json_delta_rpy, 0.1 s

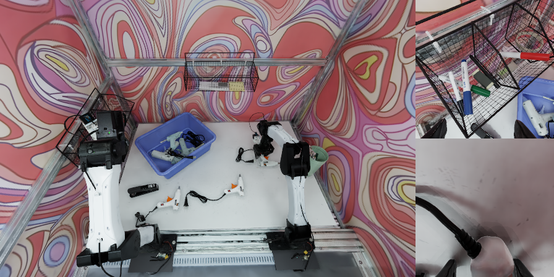R 447 -266 13, -7 -2 -100, 26 -97 0, 51. L 252 425 404, 51 63 -59, 77 -64 -2, 65. Camera -120 65 886, 63 -1 -77, -2 -100 0

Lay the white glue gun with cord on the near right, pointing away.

{"right": {"rotation": {"roll": 0.2, "pitch": 0.2, "yaw": 0.0}, "grip": 0.56}}
